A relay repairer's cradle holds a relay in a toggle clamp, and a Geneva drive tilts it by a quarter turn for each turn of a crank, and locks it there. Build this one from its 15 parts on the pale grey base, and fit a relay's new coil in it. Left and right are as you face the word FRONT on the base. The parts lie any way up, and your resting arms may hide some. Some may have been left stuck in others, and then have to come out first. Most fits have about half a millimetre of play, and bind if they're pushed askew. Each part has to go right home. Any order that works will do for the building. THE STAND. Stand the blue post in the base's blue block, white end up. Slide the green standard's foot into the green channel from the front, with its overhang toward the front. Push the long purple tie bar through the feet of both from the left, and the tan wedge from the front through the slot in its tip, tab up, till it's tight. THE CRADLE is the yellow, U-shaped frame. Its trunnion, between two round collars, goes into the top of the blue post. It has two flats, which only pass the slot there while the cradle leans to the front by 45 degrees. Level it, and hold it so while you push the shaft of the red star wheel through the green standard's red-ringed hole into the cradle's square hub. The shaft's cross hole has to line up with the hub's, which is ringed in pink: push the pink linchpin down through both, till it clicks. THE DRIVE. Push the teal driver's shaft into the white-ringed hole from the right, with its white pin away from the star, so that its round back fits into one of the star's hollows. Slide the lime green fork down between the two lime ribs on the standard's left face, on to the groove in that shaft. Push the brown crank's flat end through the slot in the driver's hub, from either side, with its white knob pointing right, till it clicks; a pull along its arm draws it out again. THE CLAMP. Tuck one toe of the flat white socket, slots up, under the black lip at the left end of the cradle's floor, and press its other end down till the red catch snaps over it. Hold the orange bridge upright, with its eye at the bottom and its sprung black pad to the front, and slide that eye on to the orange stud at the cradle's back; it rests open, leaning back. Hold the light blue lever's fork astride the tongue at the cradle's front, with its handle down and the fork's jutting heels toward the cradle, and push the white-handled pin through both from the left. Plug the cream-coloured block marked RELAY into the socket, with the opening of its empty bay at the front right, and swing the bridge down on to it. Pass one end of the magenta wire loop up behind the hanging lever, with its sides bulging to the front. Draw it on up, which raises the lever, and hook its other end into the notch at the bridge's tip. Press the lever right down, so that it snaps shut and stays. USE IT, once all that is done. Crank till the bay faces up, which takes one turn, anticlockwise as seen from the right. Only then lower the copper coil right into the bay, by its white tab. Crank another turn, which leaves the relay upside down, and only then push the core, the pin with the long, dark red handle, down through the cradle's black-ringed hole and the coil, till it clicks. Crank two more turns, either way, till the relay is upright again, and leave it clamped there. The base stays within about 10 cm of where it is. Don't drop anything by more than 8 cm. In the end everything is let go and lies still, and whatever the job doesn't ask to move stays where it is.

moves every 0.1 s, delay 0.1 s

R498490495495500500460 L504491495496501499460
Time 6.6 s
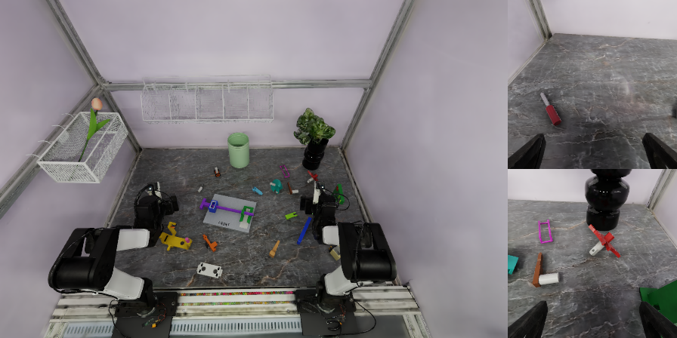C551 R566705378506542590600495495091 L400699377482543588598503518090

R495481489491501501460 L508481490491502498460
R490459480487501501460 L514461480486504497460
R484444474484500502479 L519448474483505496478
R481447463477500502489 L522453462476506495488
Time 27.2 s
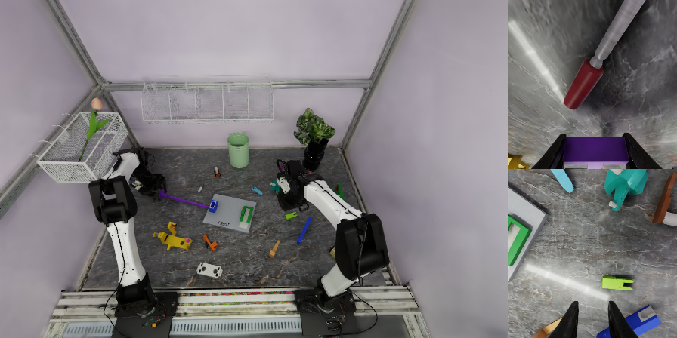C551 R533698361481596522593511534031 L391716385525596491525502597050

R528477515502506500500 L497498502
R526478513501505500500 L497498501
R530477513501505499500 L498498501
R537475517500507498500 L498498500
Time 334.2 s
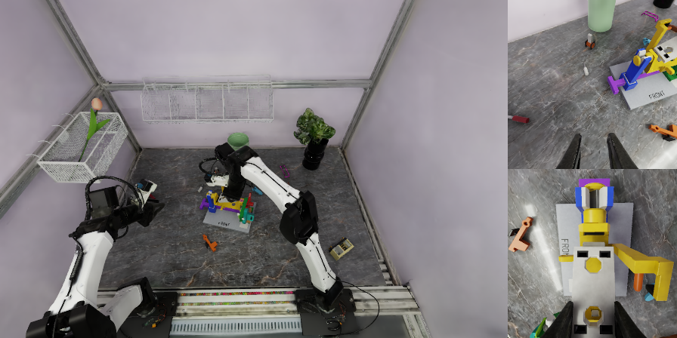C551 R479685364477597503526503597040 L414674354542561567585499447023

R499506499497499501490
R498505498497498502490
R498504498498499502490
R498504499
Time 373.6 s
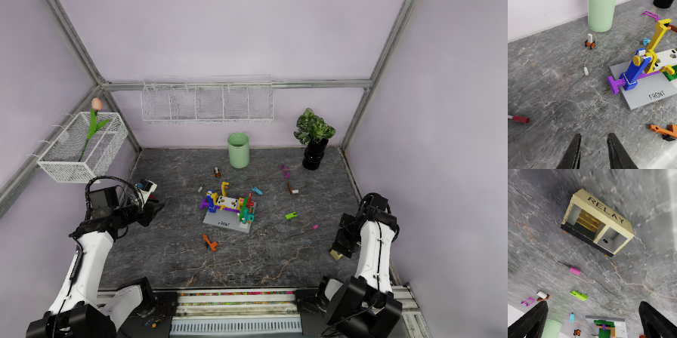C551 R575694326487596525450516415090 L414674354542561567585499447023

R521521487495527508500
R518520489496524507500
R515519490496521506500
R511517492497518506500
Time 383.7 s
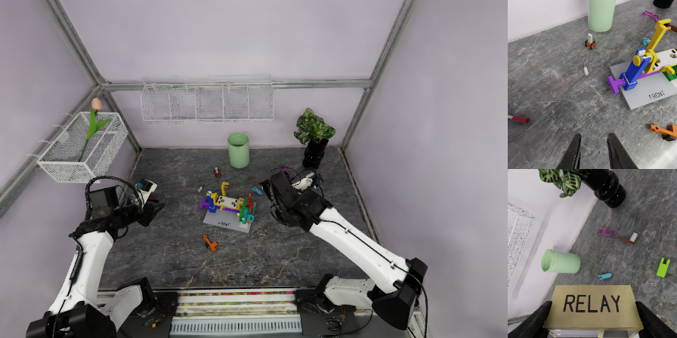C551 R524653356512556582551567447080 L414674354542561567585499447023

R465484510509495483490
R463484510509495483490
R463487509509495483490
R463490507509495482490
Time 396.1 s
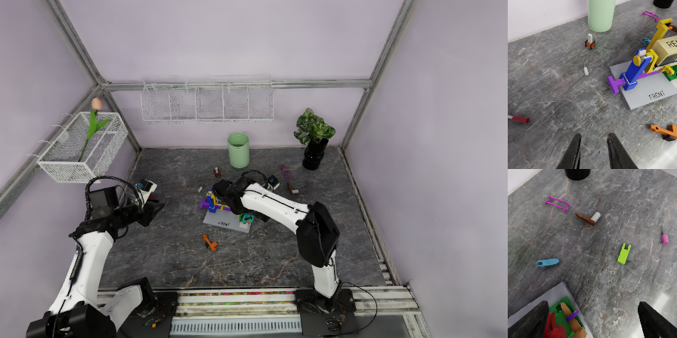C551 R513684358547574549565508425088 L414674354542561567585499447023

R536506508496507510500
R524500507499503508500
R523503507498503508500
R524507507498504509500
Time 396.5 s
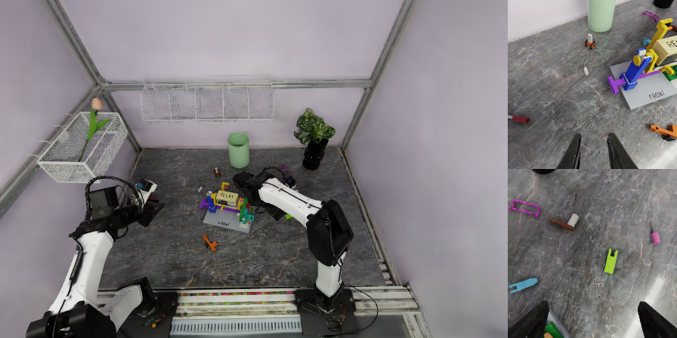C551 R525690359546580537555507416088 L414674354542561567585499447023

R529512507497506509500
R524505507499505507500
R518508507499504508500
R515511507499504508500
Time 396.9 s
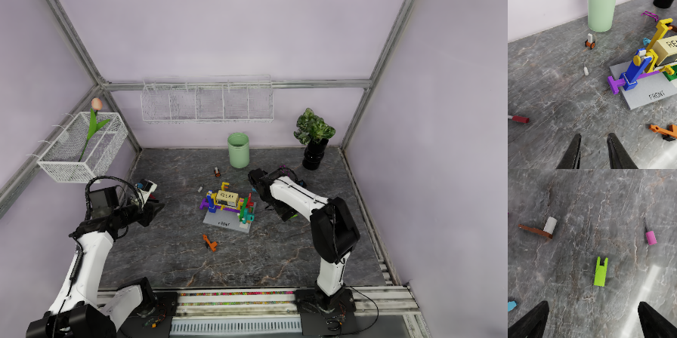C551 R534697360544586526545505411088 L414674354542561567585499447023

R516515506498505507500
R516514507498505506500
R509507507500502504500
R506508505499500502500
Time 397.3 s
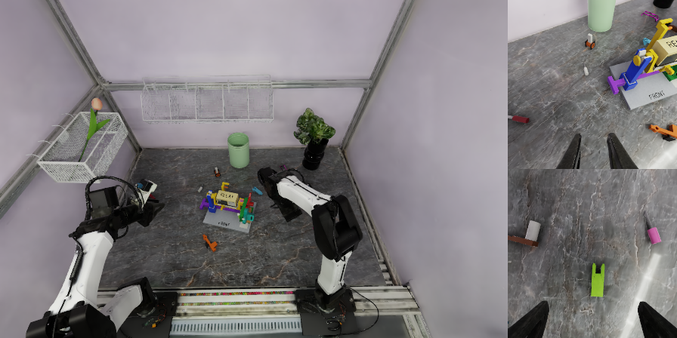C551 R538703361539590520536504407088 L414674354542561567585499447023

R505507504499500501500
R507508504499500500500
R508507503499501500500
R507505503
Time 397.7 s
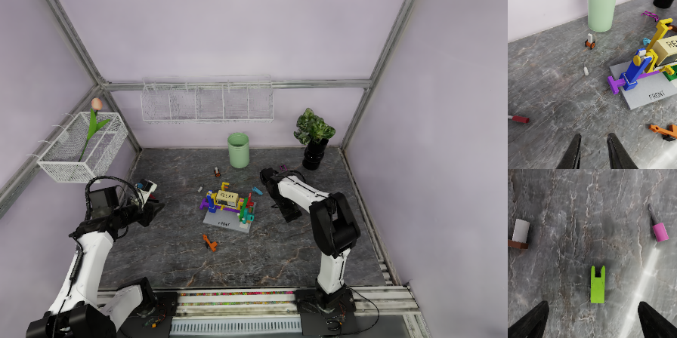C551 R539708361537591516534502406088 L414674354542561567585499447023

R506503503500500500500
R506503503500500500500
R507503503499501500500
R507501503
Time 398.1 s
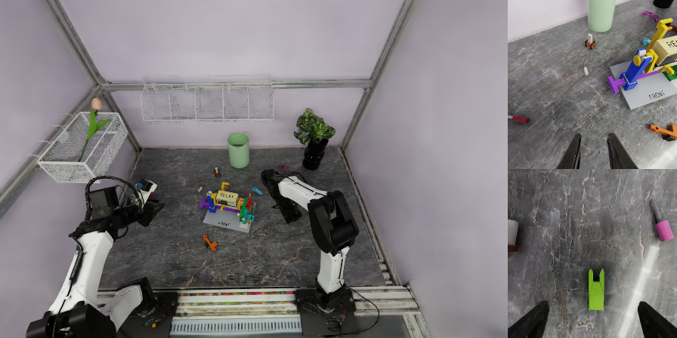C551 R539711361536592513532501405088 L414674354542561567585499447023

R506498503
R504495503
R504494503
R505494503502499498500
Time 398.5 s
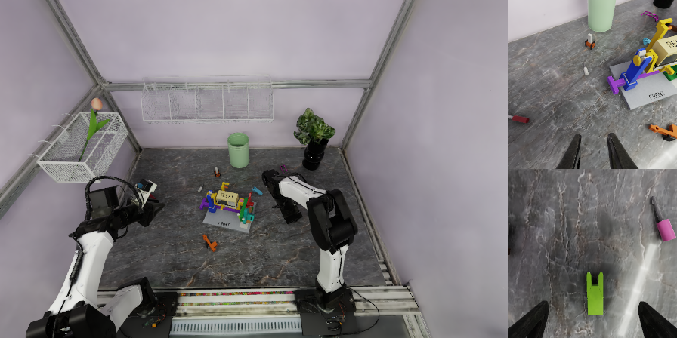C551 R540712361536593511531500405088 L414674354542561567585499447023

R505494503502499498500
R504494503
R503494503
R503494503
R502494502
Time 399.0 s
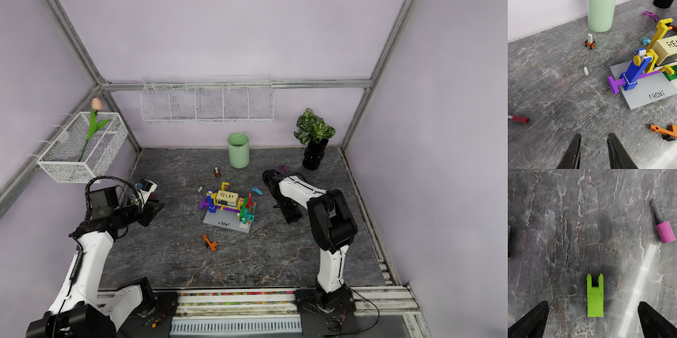C551 R540712361537592511531500405088 L414674354542561567585499447023

R501495502
R500495501
R500496501
R500498501
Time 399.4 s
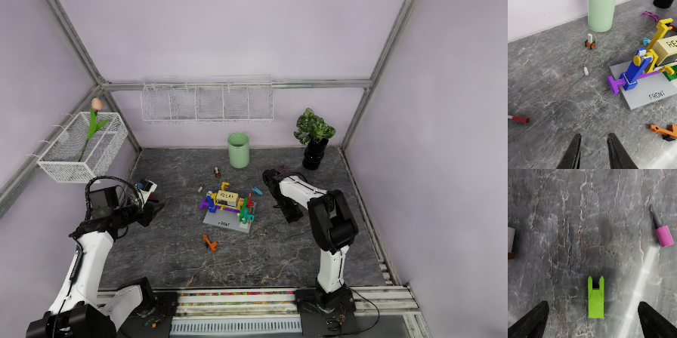C551 R541711362538592513531500405088 L414674354542561567585499447023

hold
hold
hold
R504506501501499500461
R507511502501498500461
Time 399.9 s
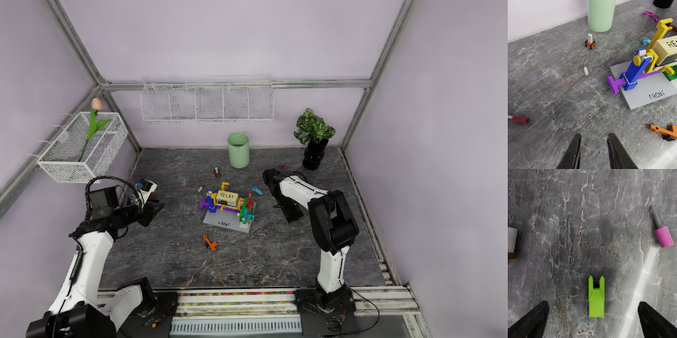C551 R541711362538592513532501405079 L414674354542561567585499447023

R510515502501498499480
R507513503
R504512504
R503512503
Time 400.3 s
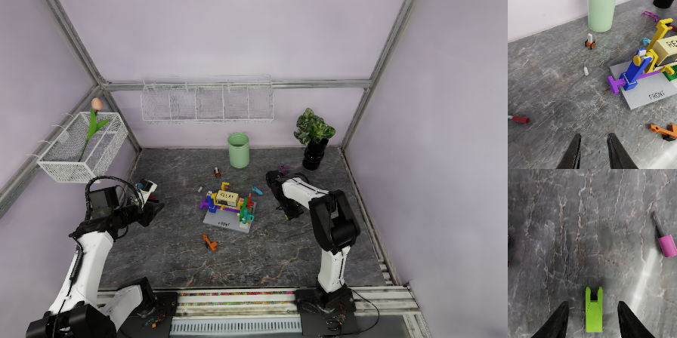C551 R544714362538591514533501405049 L414674354542561567585499447023

R504514501
R505515500
R504513500
R503514499
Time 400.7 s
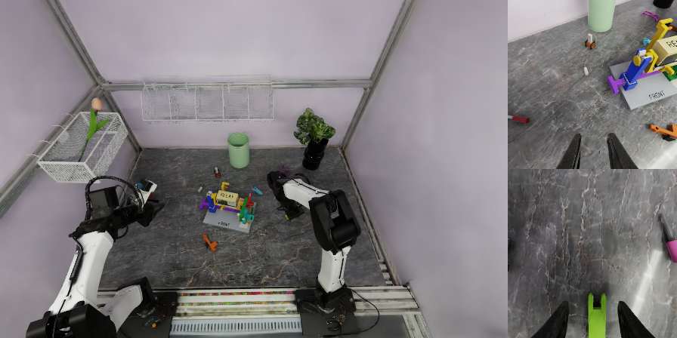C551 R545715363538591516533503406049 L414674354542561567585499447023

R503515499
R503514498
R502513498
R502511497
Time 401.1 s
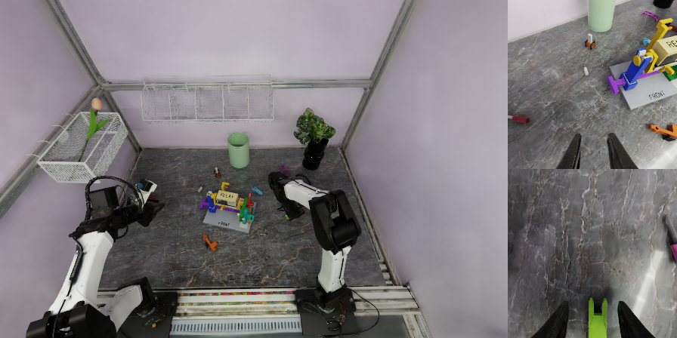C551 R545716364537591517533504406049 L414674354542561567585499447023

R501511497
R502511496497500499500
R502511497497500499500
R501510497497500499500
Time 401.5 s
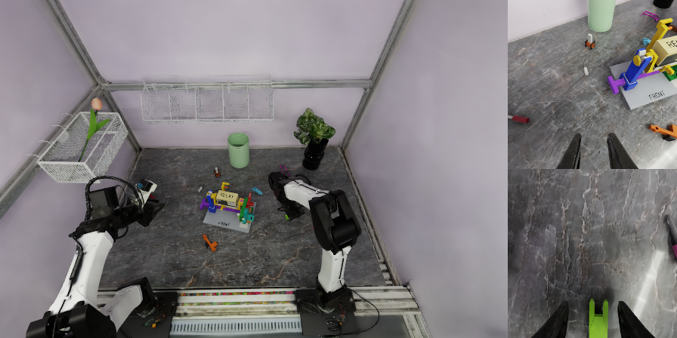C551 R545717364537591517533504406049 L414674354542561567585499447023

R501508497
R500504498
hold
hold
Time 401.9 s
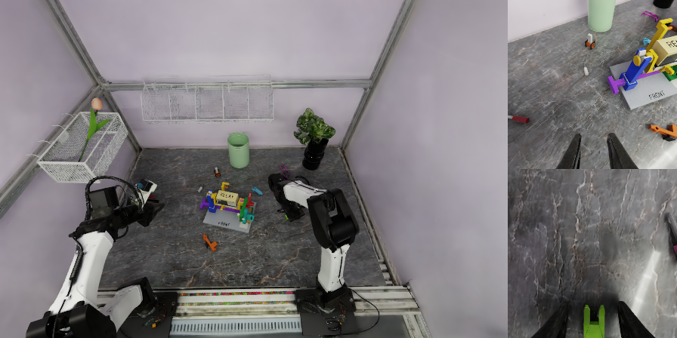C551 R546719363538591515533501406049 L414674354542561567585499447023

hold
R499500500500500500460
R499500500500500500460
R500500500500500500471
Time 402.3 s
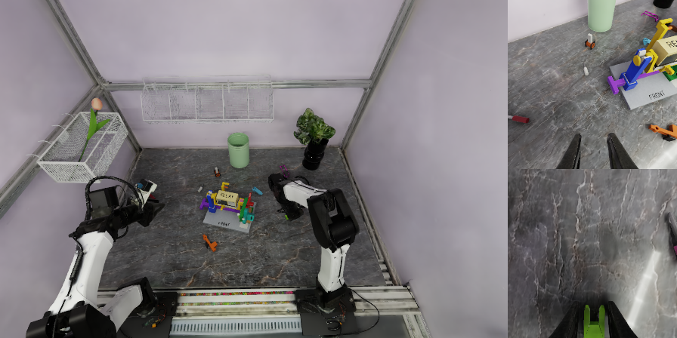C551 R546719363538591515533501406024 L414674354542561567585499447023

R500500500500500500483
R499500500500500500484
R500500500500500500484
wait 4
R500490498499500500490
R501480496498500500490
R500473497
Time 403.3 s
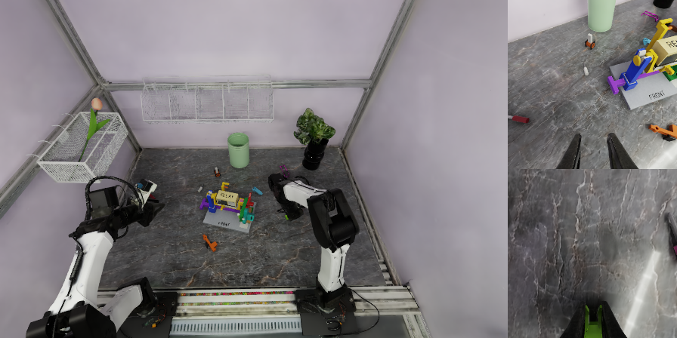C551 R546719362538591514533500406018 L414674354542561567585499447023

R500468500
R500473500
R500479498
R501484498
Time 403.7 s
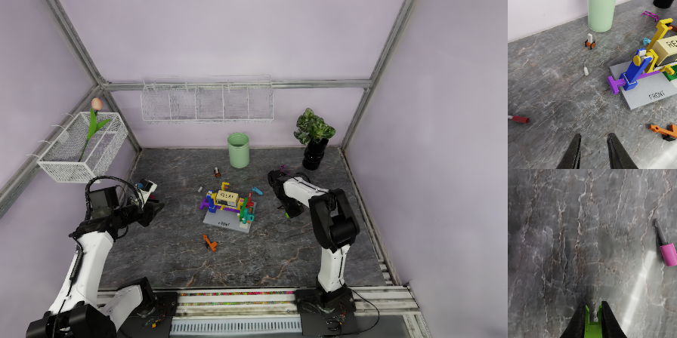C551 R546714363539591512533498406018 L414674354542561567585499447023

R500487499
R499487500
R499487501503500501490
R499488502503500501490
